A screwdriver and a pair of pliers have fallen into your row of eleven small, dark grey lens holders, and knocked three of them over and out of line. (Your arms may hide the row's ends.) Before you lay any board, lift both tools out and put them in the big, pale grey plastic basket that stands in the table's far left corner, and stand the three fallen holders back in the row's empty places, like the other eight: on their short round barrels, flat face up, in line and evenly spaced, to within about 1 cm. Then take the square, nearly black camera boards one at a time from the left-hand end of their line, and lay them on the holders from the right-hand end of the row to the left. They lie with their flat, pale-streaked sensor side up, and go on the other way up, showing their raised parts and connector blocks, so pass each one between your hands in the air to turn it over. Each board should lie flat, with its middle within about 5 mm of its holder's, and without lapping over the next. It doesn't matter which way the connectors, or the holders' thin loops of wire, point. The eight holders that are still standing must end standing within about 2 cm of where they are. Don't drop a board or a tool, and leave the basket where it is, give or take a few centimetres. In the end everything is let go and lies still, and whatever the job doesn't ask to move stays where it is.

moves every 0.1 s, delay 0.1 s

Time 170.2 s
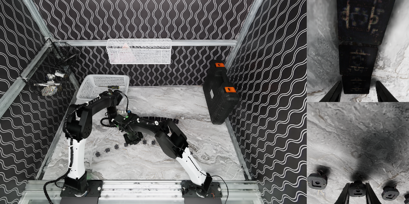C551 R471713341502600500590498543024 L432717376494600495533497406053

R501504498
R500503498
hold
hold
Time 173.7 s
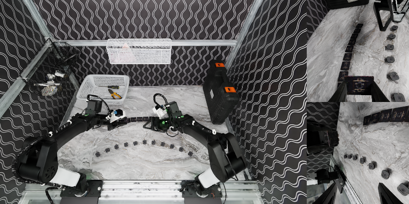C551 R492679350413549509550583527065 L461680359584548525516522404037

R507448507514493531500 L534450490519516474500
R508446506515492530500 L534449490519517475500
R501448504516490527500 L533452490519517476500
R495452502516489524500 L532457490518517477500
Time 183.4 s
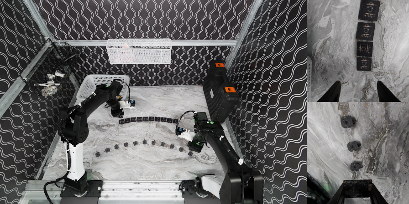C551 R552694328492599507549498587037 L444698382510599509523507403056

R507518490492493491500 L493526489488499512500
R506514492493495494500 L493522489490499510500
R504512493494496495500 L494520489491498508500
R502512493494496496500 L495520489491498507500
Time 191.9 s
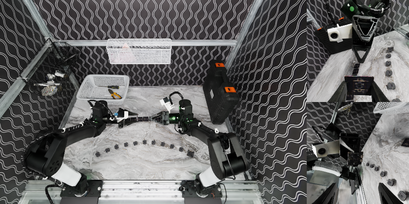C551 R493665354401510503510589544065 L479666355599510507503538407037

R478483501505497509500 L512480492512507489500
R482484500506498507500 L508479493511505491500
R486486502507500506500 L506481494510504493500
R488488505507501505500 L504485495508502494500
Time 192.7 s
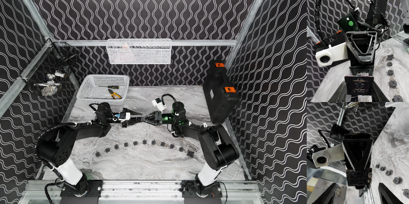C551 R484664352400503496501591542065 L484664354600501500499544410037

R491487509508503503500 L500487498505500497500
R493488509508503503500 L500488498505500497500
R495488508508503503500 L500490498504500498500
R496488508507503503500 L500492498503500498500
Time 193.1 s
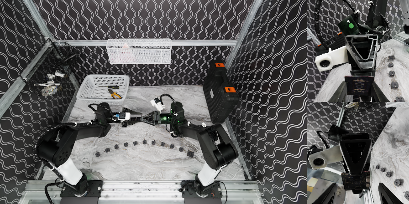C551 R483664352400503497501591542065 L484663354600499500500546411037

R497488507507503503500 L500495498
R497488507508503503500 L499496499
R497488507508502503500 L499498499
R497489506507502503500
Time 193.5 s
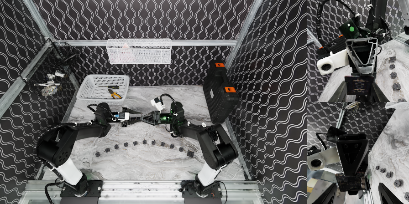C551 R483663353400502498501590543065 L484661353600498499500548413037

R498492504505501502500
R499496502503501501500 L500502500
L500503500
L500503500
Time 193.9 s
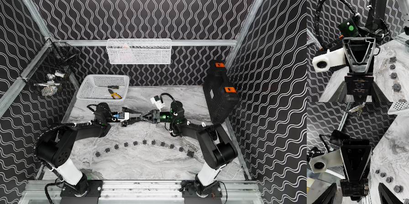C551 R482661354400501499500588547065 L484660353600498499501549413037

L500503500
L500502500
hold
L500502500
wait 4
R499500498
R498499496
R498500496
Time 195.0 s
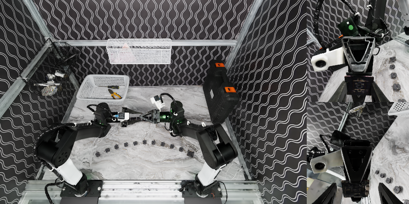C551 R482661354400501499500588548065 L484661353600498499500548412037

R499500497
hold
R501499499
R501499498
R502499498
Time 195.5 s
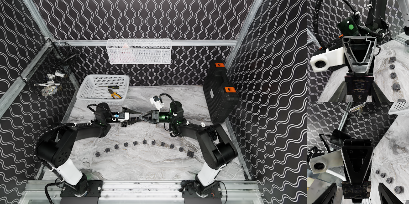C551 R481661354400501499500588548065 L484661353600498499500548412037

R502499498
R501499498
R501499498
R501499498
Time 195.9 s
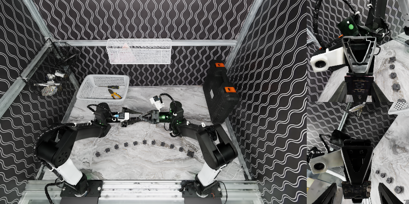C551 R481661353400501499500588548065 L484661353600498499500548412037

hold
hold
R501502500
R500502500
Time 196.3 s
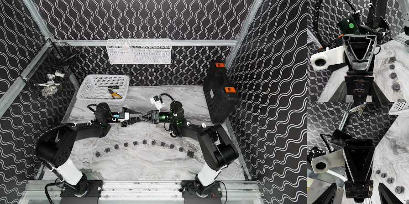C551 R481660353400501499500588548066 L484661353600498499500548412037

hold
hold
R500501500500500500466
R500501500500500500466
R500501500500500500480
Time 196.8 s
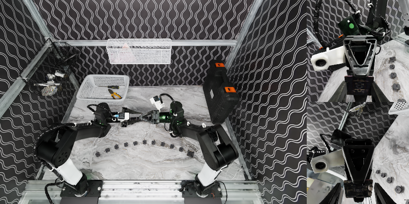C551 R481661353400501499501588547037 L484661353600498499500548412037

hold
hold
hold
R500500500500500500506 L500500500500500500521
L500500500500500500521
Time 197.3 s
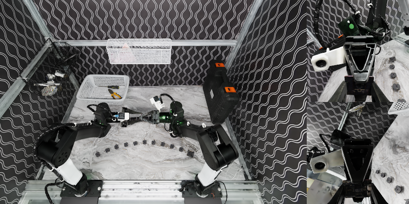C551 R481661353400501499501588547037 L484661353600498499500548412042

L500501500500500500514
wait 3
R507500500 L494500500
R513500500 L488500500
R519500500502501497500 L482500500499498502500
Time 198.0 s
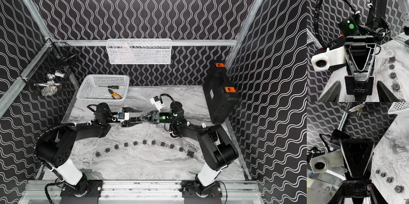C551 R482662353400501500501588547037 L483662353600499499500547412056

R523497500504502495500 L478498501498496503500
R525497497505503491500 L476495500497494506500
R525502495504503489500 L478494499496492508500
R524511493503502486500 L479501502494491510500
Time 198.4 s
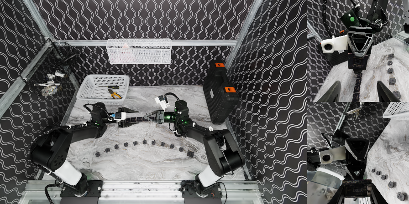C551 R490660353400507505509585551037 L477661353600503504503544410056

R523516492503502485500 L480510507492489512500
R524517491503502483500 L480520515489487515500
R525516491504502482500 L481521519489486517500
R528517490505502480500 L483519521490486519500
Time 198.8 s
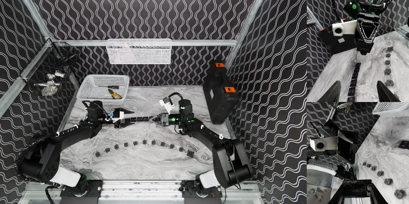C551 R497664351403522508523581554037 L472666355598517514507534406056

R530520488506502478500 L483518521490486520500
R532523485505501474500 L483519521490487521500
R533524483505500472500 L482521521490487522500
R534524482505498471500 L482525521489488523500
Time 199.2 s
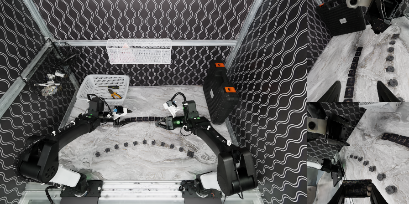C551 R506670348410542513541570559037 L468671361590537523513527405056

R535525481505496470500 L483529521488489524500
R535524480504495470500 L483529520488490524500
R535522481503494470500 L484527519488491524500
R535521481503493471500 L485525517489492524500
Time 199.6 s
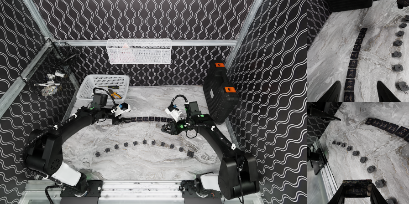C551 R515677344425565513556552564037 L463679368577559526519519404056

R535519482503492471500 L486525516489493525500
R535519482502491471500 L487525514489494525500
R535518483501490471500 L486525514488494525500
R534517484501489472500 L485524513488495526500
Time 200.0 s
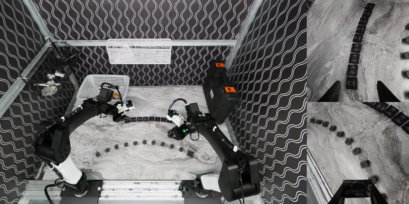C551 R525684340445583511563533570037 L460687374559577523522513403056

R533517484500488472500 L484524513488496526500
R532518483499487473500 L484524511488497526500
R531518483498486473500 L484525509488498526500
R531521483497485473500 L484526506488498526500
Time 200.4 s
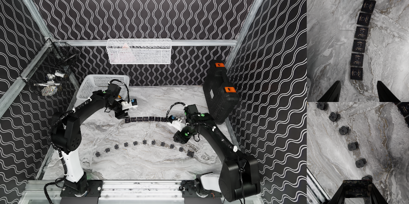C551 R533689337467594509560514579037 L457694380538591516524508403056

R529523482495486475500 L485524504488499525500
R524520483494489480500 L486517500490499519500
R519520484493490482500 L488515497491500517500
R513518487493490485500 L489513494491500515500
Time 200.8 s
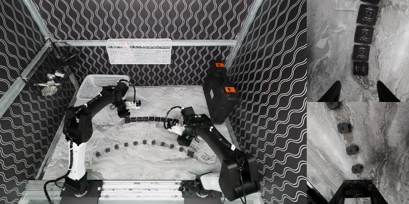C551 R539693335485599507552502586037 L455701383518598508523503403056

R510518488493490486500 L493512496492500514500
R510517490494492488500 L495512495493500512500
R508511492495495491500 L494508494494500509500
R507510493495496493500 L494506495495500507500
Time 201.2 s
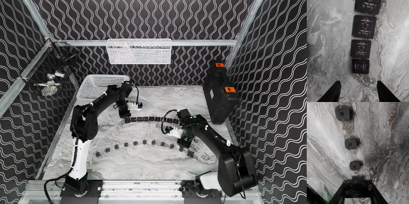C551 R540698334496600503544499590037 L454704383507600503521501402056

R505510493495496494500 L495505496496499506500
R504512492495496494500 L497507497496499506500
R504513491495496493500 L498509497496500507500
R504510492495497495500 L499507497496500505500
